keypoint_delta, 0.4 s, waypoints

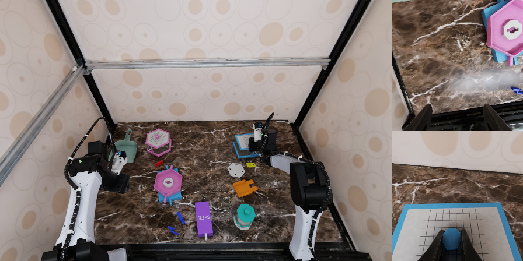R 295 818 679, -13 52 84, 99 0 15, 20. L -304 715 360, 4 97 24, 98 0 -18, 61. Camera 907, -1 74 67, 100 1 0

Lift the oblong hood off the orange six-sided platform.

R501447496518501502479501496 L500500500496500501504500499
